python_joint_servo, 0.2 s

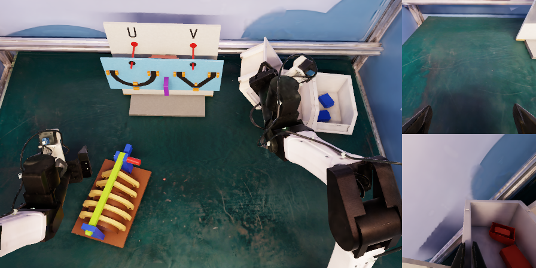R joints 14 112 68 36 14 54, 559 -205 194, 99 0 -17, -13 -61 -78, 7. L joints 0 89 22 40 -6 -3, 376 319 65, 88 11 -47, 11 -99 -2, 97. Camera -2 -3 859, 48 -4 -88, -2 -100 3
right.servo_j([0.249, 1.957, 1.184, 0.630, 0.244, 0.946])
right.gripper.move(0.007)
left.servo_j([-0.003, 1.562, 0.384, 0.703, -0.108, -0.053])
left.gripper.move(0.097)

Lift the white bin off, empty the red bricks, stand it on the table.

right.servo_j([0.199, 1.912, 1.139, 0.737, 0.222, 1.192])
right.gripper.move(0.000)
